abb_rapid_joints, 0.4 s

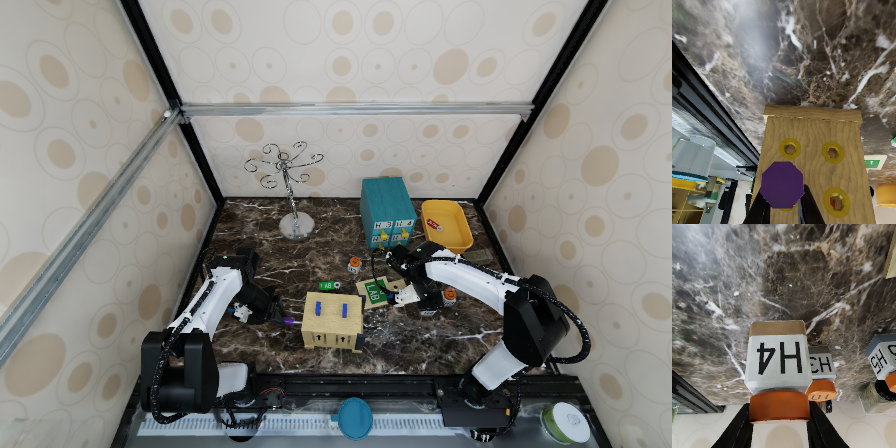R joints 36 94 66 -76 21 -51, 219 -220 104, 3 -42 -91, 100 0 3, 36. L joints -2 74 50 -74 31 -85, 161 217 119, -13 -51 -85, 99 -9 -10, 17. Camera -137 68 883, 65 0 -76, 0 -100 1
T_ROB_R: MoveAbsJ [36.0,93.5,66.3,-76.5,21.0,-50.8], vmax, fine, tool0;
T_ROB_R: g_MoveTo 35.7;
T_ROB_L: MoveAbsJ [-1.8,74.4,49.9,-74.3,30.5,-85.2], vmax, fine, tool0;
T_ROB_L: g_MoveTo 17.5;

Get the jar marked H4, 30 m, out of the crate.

T_ROB_R: MoveAbsJ [36.5,96.7,65.1,-76.5,24.1,-49.9], vmax, fine, tool0;
T_ROB_R: g_MoveTo 30.0;
T_ROB_L: g_MoveTo 0.0;
